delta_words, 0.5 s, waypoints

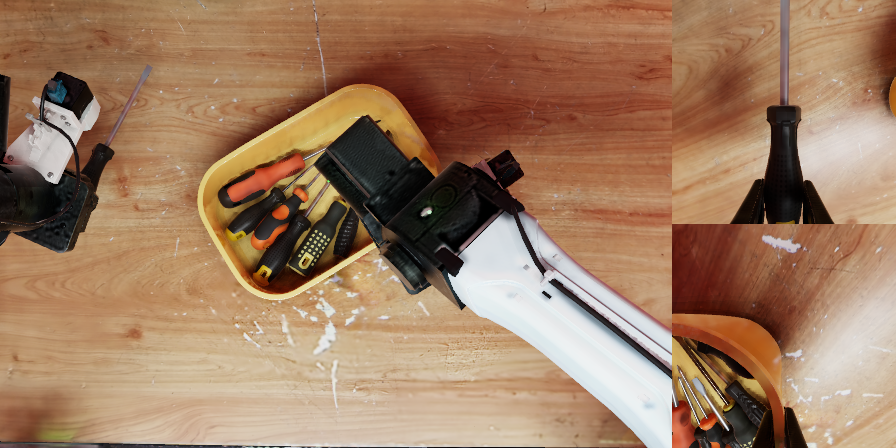R 68 698 116, -2 98 18, 52 17 -84, 5. L -265 676 145, 12 97 23, 92 -2 -39, 26. Camera 757, 0 99 17, 100 0 0

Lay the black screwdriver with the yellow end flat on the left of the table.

R right 4 down 2 near 2 tipnear 1 tipright 1 close 5 L left 71 down 15 near 1 tipaway 1 ccw 14 tipleft 1 close 26
